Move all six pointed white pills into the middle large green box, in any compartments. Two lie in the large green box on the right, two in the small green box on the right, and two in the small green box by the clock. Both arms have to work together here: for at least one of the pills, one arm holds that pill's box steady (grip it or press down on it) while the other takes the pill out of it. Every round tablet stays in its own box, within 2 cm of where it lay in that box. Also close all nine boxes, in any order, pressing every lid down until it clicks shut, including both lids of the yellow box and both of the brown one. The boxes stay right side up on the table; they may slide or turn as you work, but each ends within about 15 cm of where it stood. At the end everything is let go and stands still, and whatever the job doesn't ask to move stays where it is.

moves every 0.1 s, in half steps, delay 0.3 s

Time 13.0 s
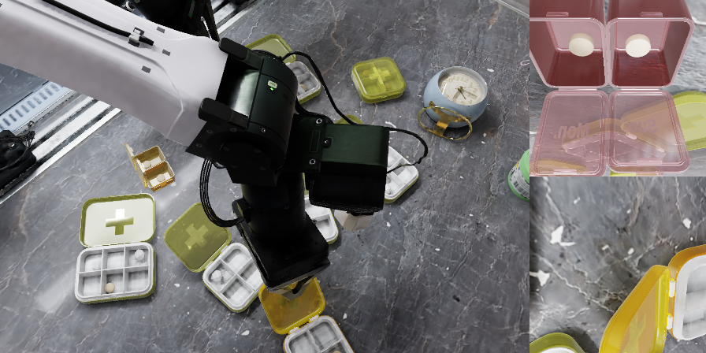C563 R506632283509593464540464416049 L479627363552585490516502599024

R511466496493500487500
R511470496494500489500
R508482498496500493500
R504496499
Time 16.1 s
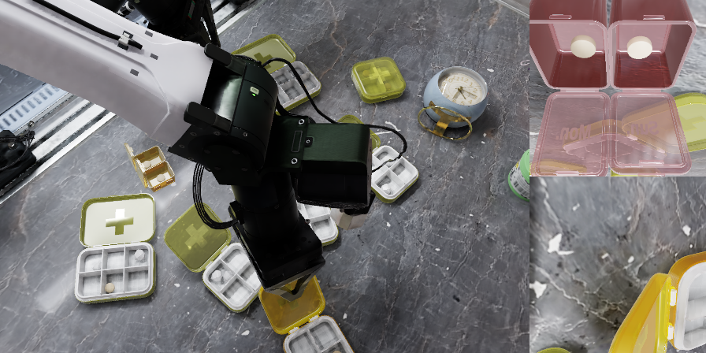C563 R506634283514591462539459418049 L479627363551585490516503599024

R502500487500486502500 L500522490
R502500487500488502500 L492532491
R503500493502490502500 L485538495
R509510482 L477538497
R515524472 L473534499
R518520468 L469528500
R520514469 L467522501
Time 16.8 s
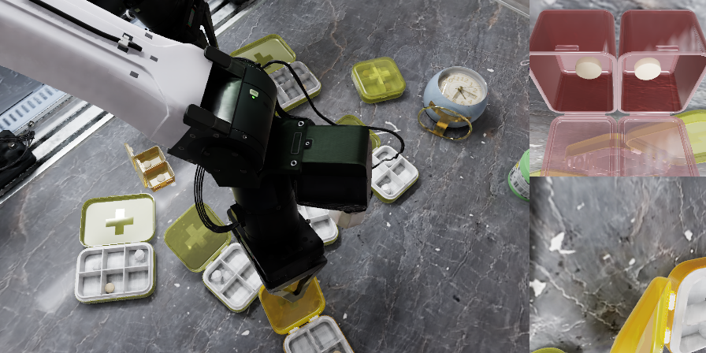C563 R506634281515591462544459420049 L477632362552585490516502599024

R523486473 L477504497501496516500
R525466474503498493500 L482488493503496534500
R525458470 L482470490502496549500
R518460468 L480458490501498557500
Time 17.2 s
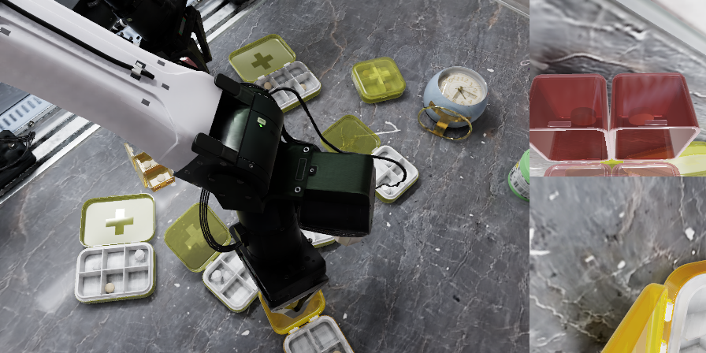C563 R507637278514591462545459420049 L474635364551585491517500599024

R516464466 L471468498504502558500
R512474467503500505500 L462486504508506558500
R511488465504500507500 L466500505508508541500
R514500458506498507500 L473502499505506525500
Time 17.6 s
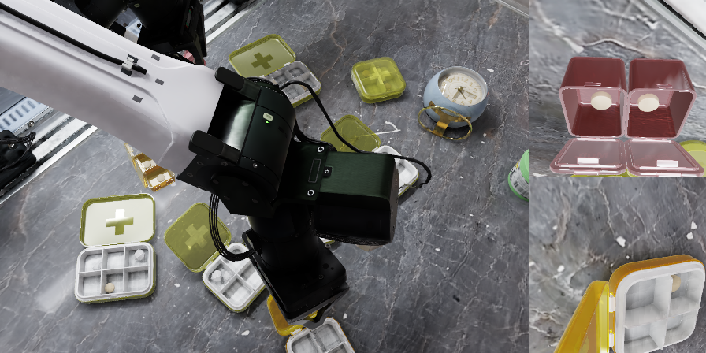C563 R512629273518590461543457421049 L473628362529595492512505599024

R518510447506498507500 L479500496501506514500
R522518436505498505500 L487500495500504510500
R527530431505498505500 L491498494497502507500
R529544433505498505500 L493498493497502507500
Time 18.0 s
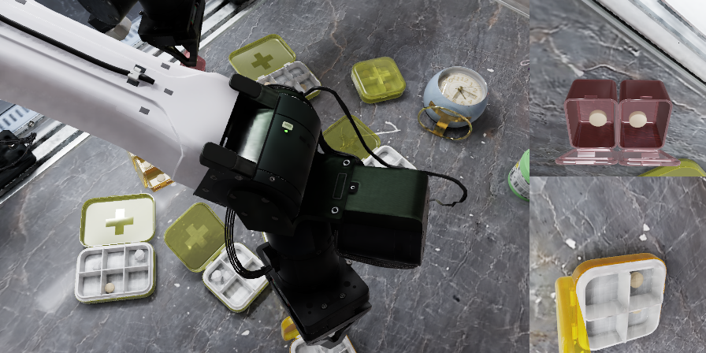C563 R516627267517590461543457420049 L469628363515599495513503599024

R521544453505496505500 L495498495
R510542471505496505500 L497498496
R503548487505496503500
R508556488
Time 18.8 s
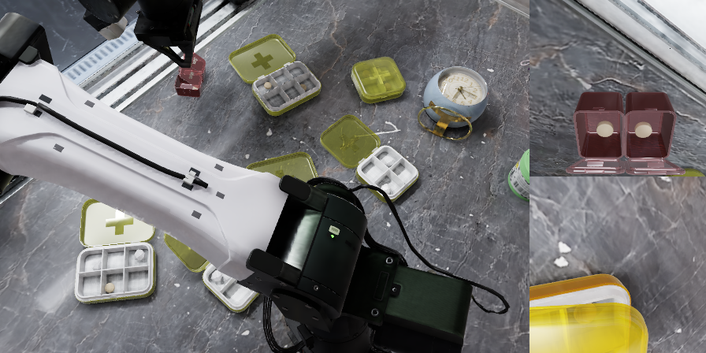C563 R522635254517590460543457421049 L468627363511599494514504599024

R495504497507500503500
R493474497507500503500
R494460499507500503500
R494446499
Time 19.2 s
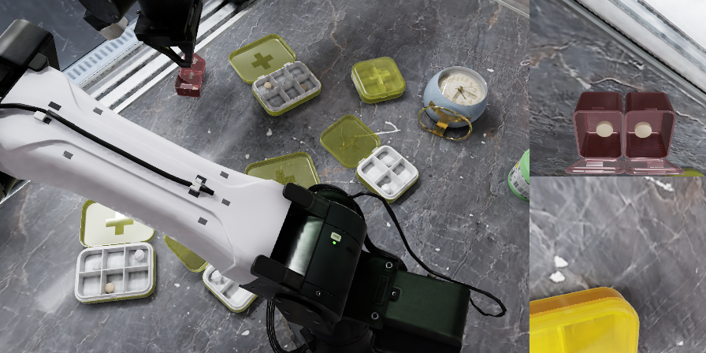C563 R522637254517590460543457421049 L468627363511599494514504599024

R480452512504506499500
R464462526505512497500
R444472538509526492460
R446454538507540482460
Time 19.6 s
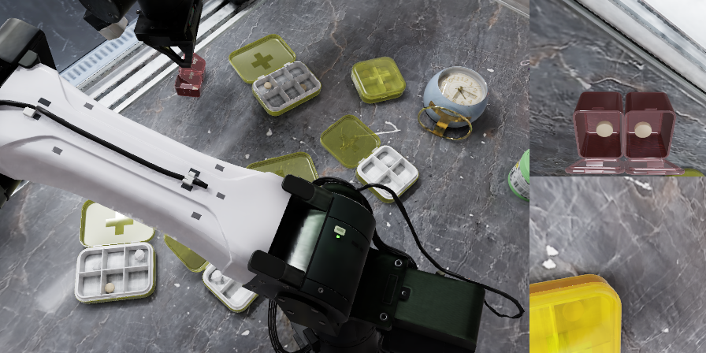C563 R523631253517591461543458420049 L468627363511599494514504599024

R459442537505548473480
R467446537504552471500
R463458536504554471500
R460466535505556474500
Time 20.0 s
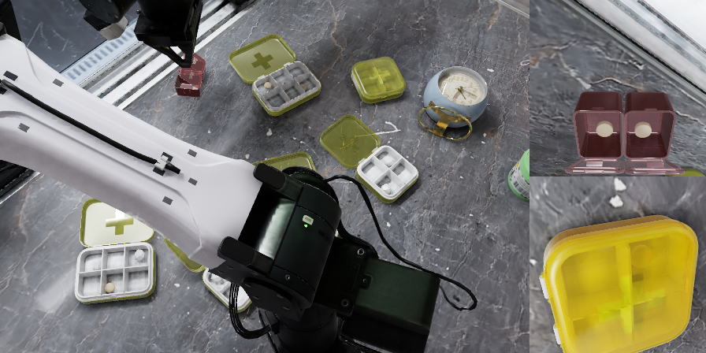C563 R510633260509593465532464413009 L468627363511599494514504599024

R458466533505558474500
R459464531505558473500
R456464534503558473500
R455464532503560475500
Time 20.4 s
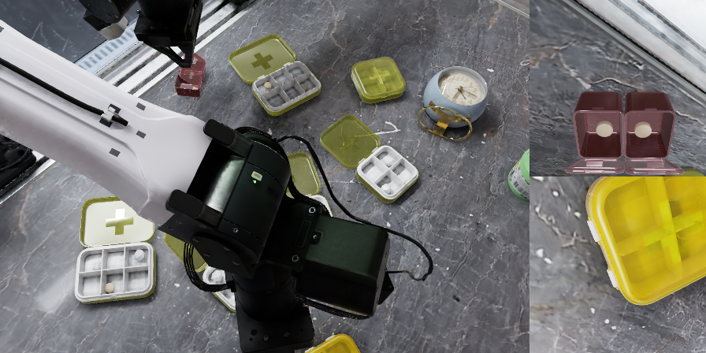C563 R502632266507594466507466406009 L468627363511599494514504599024

R457466531501560475500
R455468532501560475500
R452472532501558477500
R452472532501558477500
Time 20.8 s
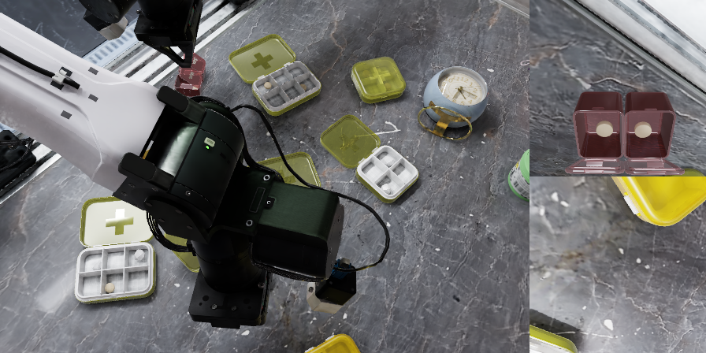C563 R493631272505594467480469407009 L468627363511599494514504599024

R451472530501560477500
R449474531501560477500
R449474531499560478500
R449476531500560480500
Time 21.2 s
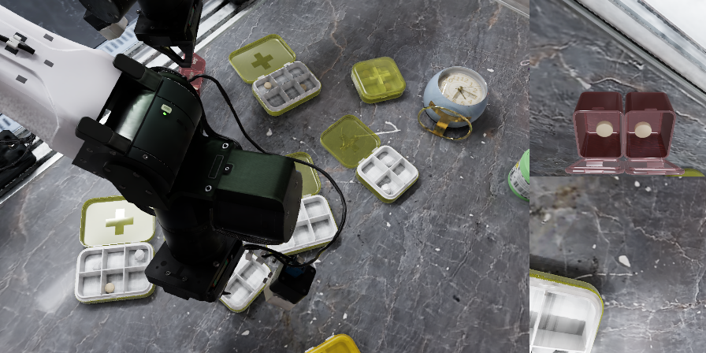C563 R484631279502595469454473415009 L468627363511599494514504599024

R449476531500560480500
R445480532500560482500
R439480531498560482500
R437482531499560484500
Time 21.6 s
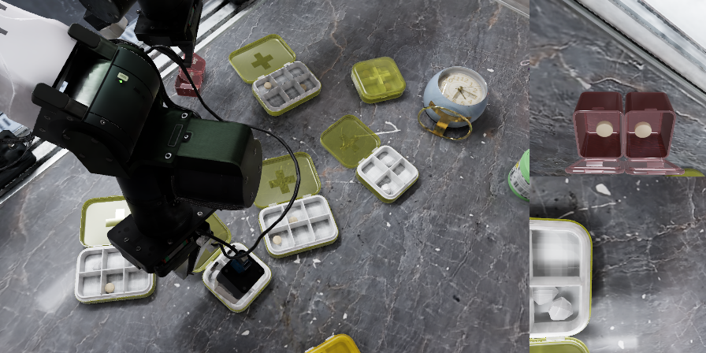C563 R475630284502595470432479430009 L468627363511599494514504599024

R437482531499560484500
R437482529499560486500
R453484518498546490500
R456484515496544491500
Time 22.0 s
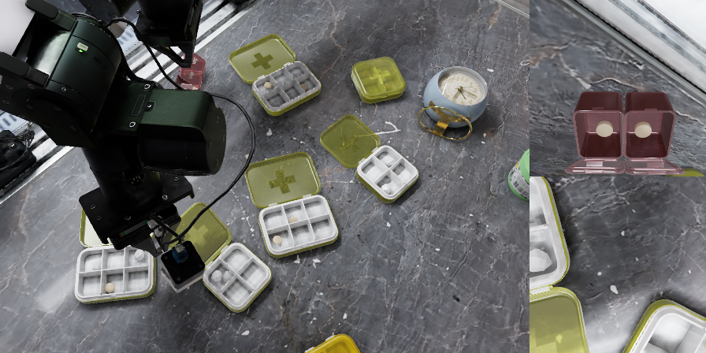C563 R466629291502596472414487450009 L468627363511599494514504599024

R458486513496542491500
R454488516496540491500
R467484507494530493500
R470486504495524495500
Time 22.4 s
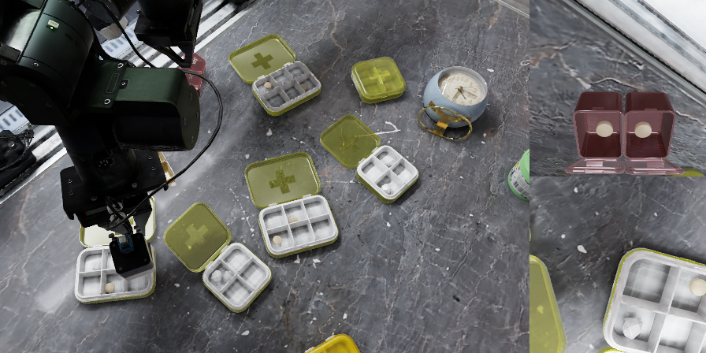C563 R460629295501596473405492469009 L468627363511599494514504599024

R474490503495518497500
R470492504494516499500
R472490504494514499500
R474490501493514497500
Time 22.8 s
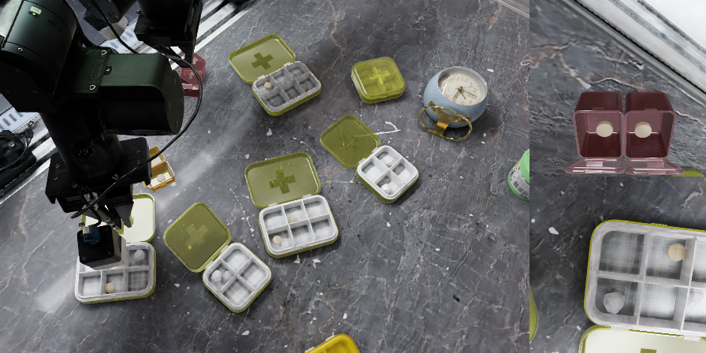C563 R456629297501596473402495480009 L468627363511599494514504599024

R474490501493514497500
R474490501493514497500
R479488498494510499500
R482488493494508501500
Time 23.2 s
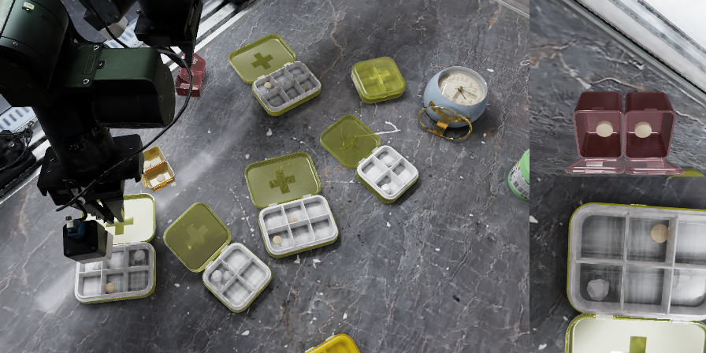C563 R453630299501596474401497486009 L468627363511599494514504599024

R486486491494506501500
R488486490494504501500
R488486490494504501500
R488486490494502501500
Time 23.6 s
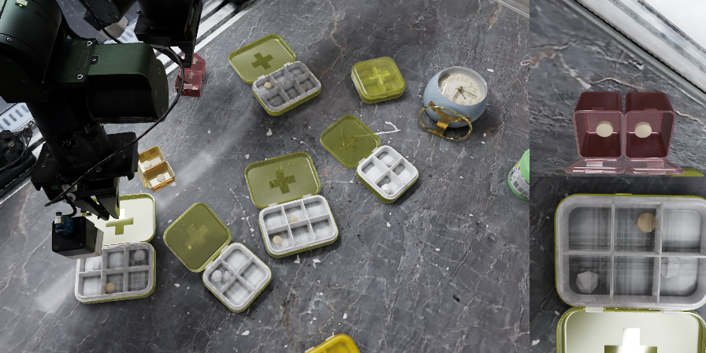C563 R453630300501596474401498489009 L468627363511599494514504599024

R490488492494502501500
R494492493
R497496496
hold
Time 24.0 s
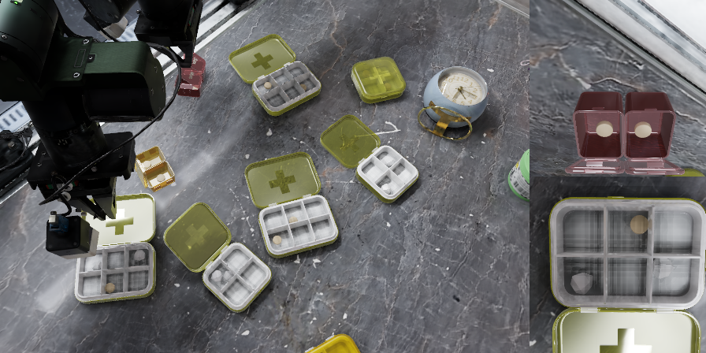C563 R451629299500596472401497490009 L468627363511599494514504599024

hold
R504498501
R504498501
R504498501
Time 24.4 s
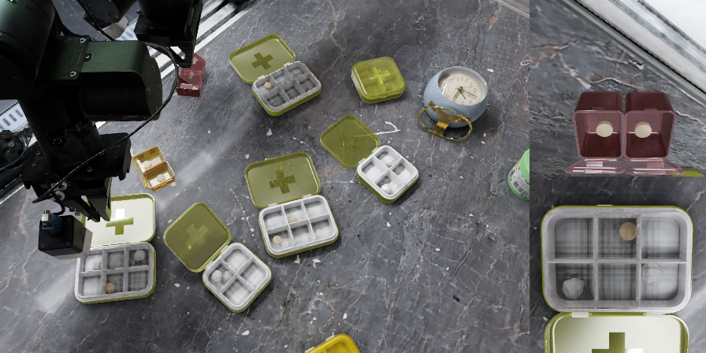C563 R450628299499596471401496490009 L468627363511599494514504599024

R504498501
R504498501
R504498501
R504498501
R504498501
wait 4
R512502498518498496500 L496506503
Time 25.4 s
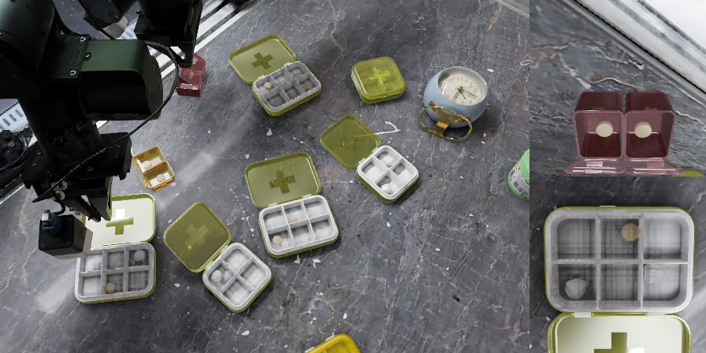C563 R451628299499596471401496490009 L468627363511599494514504599024

R525504495533498491500 L493512506502500498500
R536502486547496488500 L489518504
R540504488552490487500 L484522503
R544506485555486489500 L482528502
R543510483553482489500 L482532500
R543520481545482489500 L485534497
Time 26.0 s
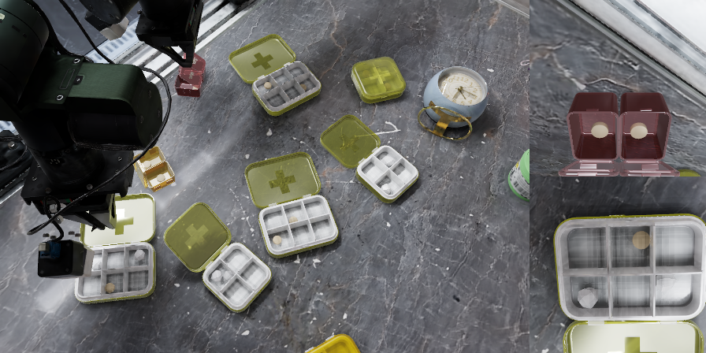C563 R454627295503599486400502494009 L468628363511599495514504599024

R541530483539482490500 L487534495
R530526496527484492500 L489536494
R521516504517488492500 L489538494
R514504509511492492500 L489540494
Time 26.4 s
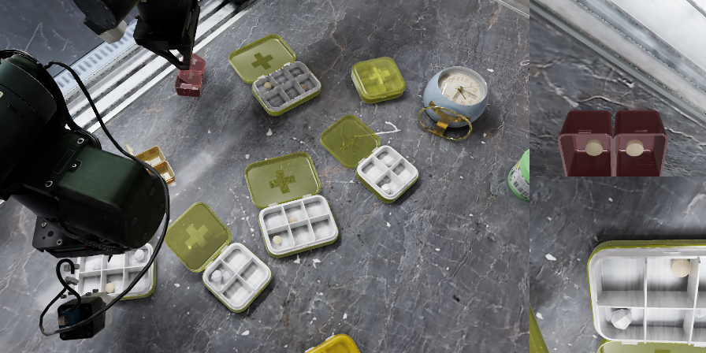C563 R459630290505600508400506493009 L467631364512599495514503599024

R510500508509494492500 L489540494
R507502507507496494500 L489534494
R507502505505496495500 L489526496
R505502503505498497500 L489498496
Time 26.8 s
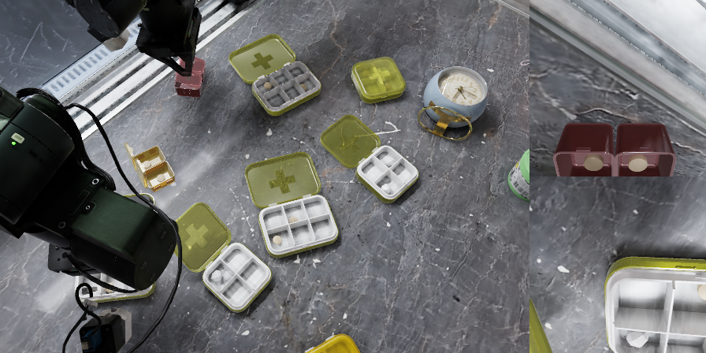C563 R461632289507599512401508490009 L467635364512599495514504599024

R502502502 L489474496
L489458498
L489444494
L486430482488494502500
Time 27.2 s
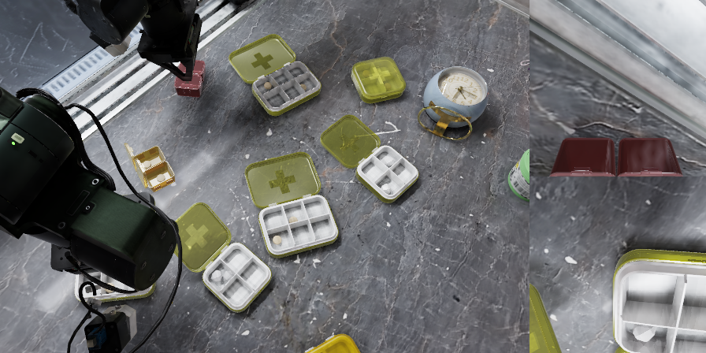C563 R462632290508599515401510488009 L467636364513599495514503599024

L484420473480488502500
L487440478484490499500
L479458457476486503475
L473474440472480504475
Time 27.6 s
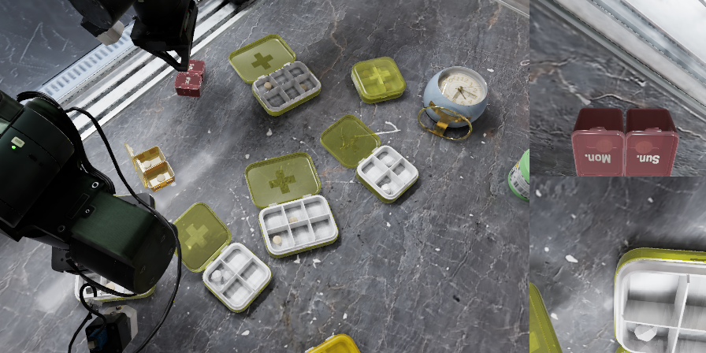C563 R462632291508598516401510488009 L466627362512599492512507599024

L471480437470482504491
L460484416463478508500
L456494405459476508500
L460498416465480509500
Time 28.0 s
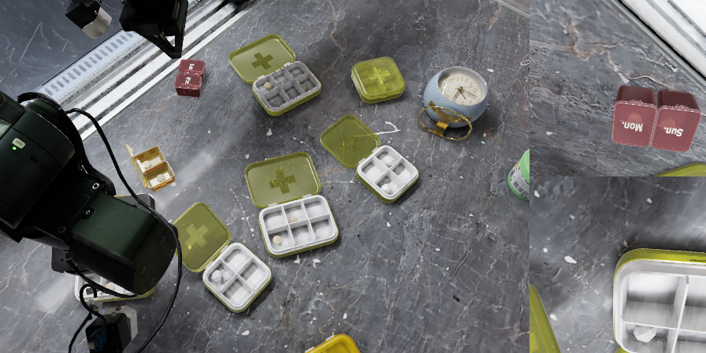C563 R462632291508598516401510488009 L464621356512598482505517598000

L457496409462478512500
L455490401458476513500
L458490413464480512500
L454490407460478514500
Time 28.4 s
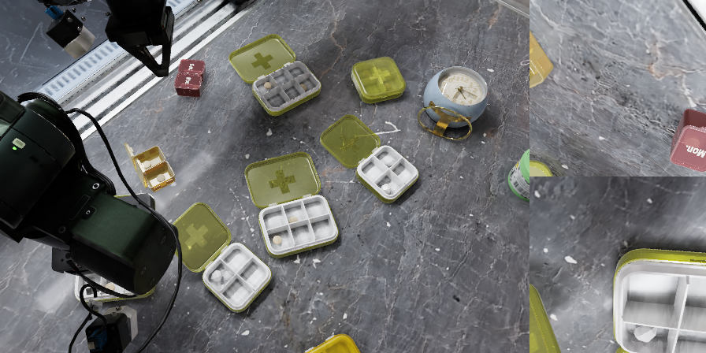C563 R462632290508598516401510488009 L461620346512594468494533594000

L453488401457476517500
L458488413462480516500
L454486405459480517500
L450484398453478520500
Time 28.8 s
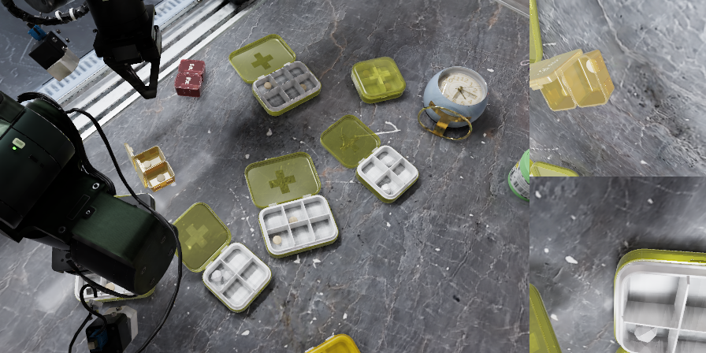C563 R462632290508598516401510488009 L458620337513590458485544589000

L455484411461482518500
L452484406457482521500
L450478396454480524500
L455478409459482521500
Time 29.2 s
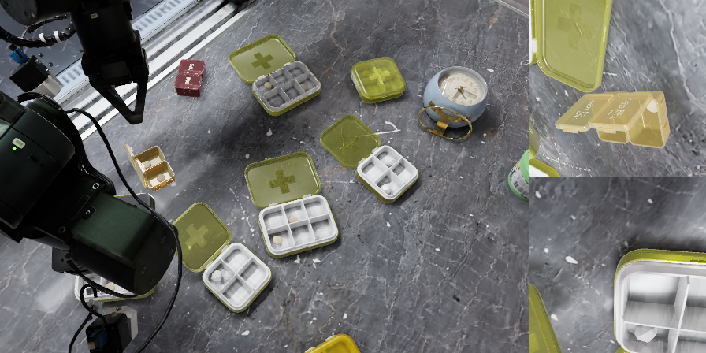C563 R462632290508598516401510488009 L454620327512583446475555580000

L452478404456482523500
L450474398452480526500
L454476414458484523500
L455480409458482523500
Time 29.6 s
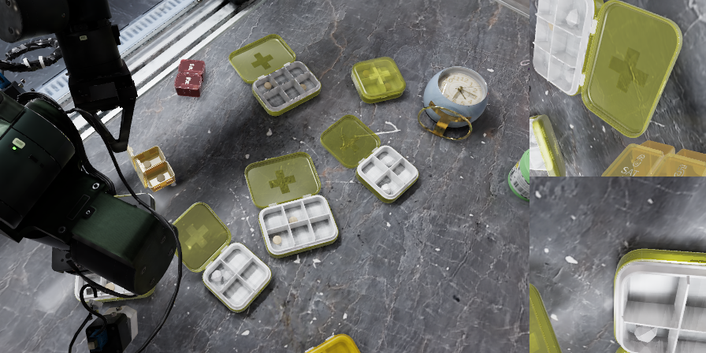C563 R462632290508598516401510488009 L451620317512576436466563570000

L456484405456482525500
L456508405460484525500
L460532416468488521500
L471534416477492515500
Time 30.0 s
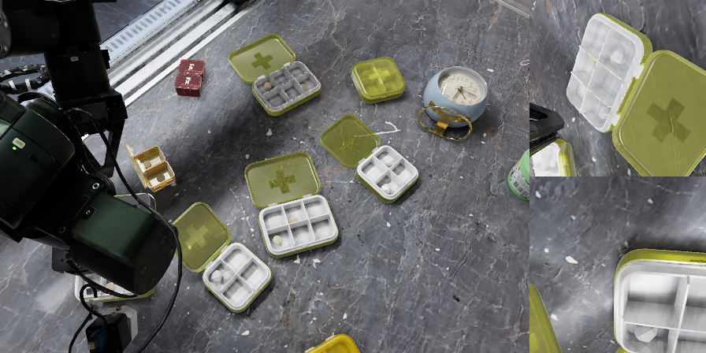C563 R462632290508598516401510488009 L447620307512567427456569557000

L476522411478494513500
L482498422478494513500
L489496437480496512500
L488506449484498509500
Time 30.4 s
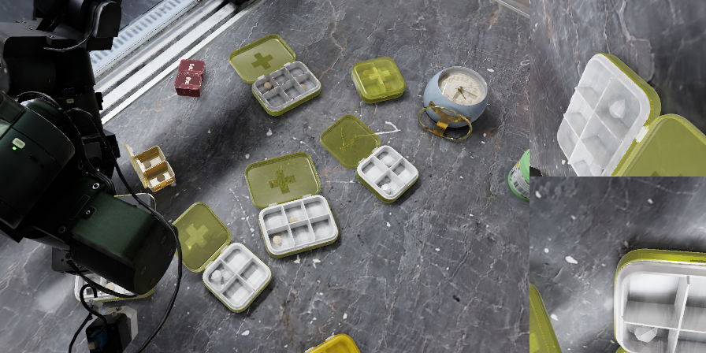C563 R462632290508598516401510488009 L444629298512564424452571552000

L483512459485500507500
L483514467487500507500
L484508473489502506500
L484502473487502507500
